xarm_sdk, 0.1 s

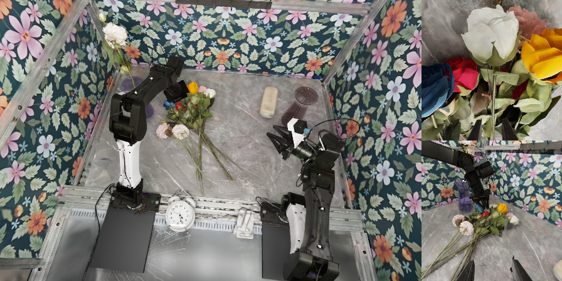R 219 -199 278, 61 78 -11, 79 -61 -1, 35. L 466 172 103, 29 -17 -94, 46 -84 29, 21. Camera -183 -6 946, 46 3 -89, 8 -100 1
right.set_servo_cartesian([218.6, -198.6, 277.5, -177.3, -83.9, 49.3])
right.set_gripper_position(321)
left.set_servo_cartesian([466.4, 172.3, 103.1, 163.0, -9.5, 31.5])
left.set_gripper_position(187)

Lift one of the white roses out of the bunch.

right.set_servo_cartesian([218.6, -198.6, 277.6, -177.1, -83.9, 49.3])
right.set_gripper_position(310)
left.set_servo_cartesian([455.5, 164.5, 93.4, 165.2, -6.0, 30.2])
left.set_gripper_position(184)
